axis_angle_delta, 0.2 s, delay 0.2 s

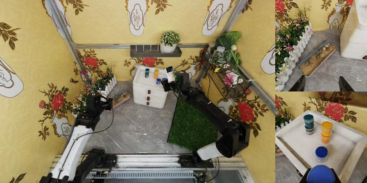R 432 -117 317, 82 36 -44, 40 -92 0, 31. L 316 259 280, 87 -13 -48, -14 -99 0, 52. Camera -129 59 875, 65 1 -76, 0 -100 -1

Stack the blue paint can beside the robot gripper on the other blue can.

right position: 0.1 -0.1 0.9; rotation: 0.29 -0.96 -0.04 1.7; gripper: 0.0
left position: 0.0 0.0 0.0; rotation: 0.04 0.99 -0.12 0.1; gripper: 5.2
